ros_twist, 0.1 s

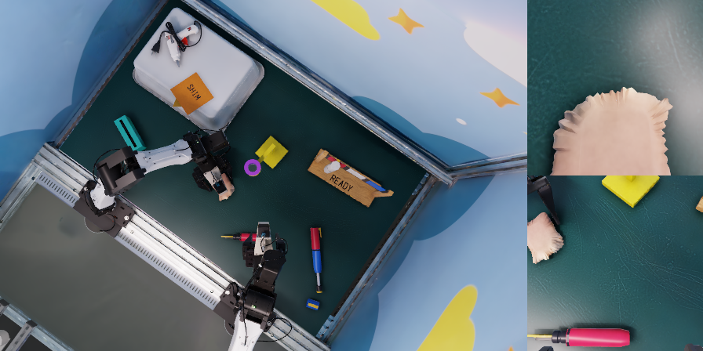R 237 -201 229, 52 37 -77, 58 -82 0, 72. L 288 29 17, -27 -58 -77, -92 39 3, 84. Camera 313 -144 1471, 6 4 -100, 58 -81 0

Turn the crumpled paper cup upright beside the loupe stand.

right_twist: {linear: {x: 0.000, y: 0.000, z: 0.000}, angular: {x: 0.00, y: 0.00, z: 0.00}}
right_gripper: {position: 0.072}
left_twist: {linear: {x: 0.000, y: 0.000, z: 0.000}, angular: {x: 0.00, y: 0.00, z: 0.00}}
left_gripper: {position: 0.075}
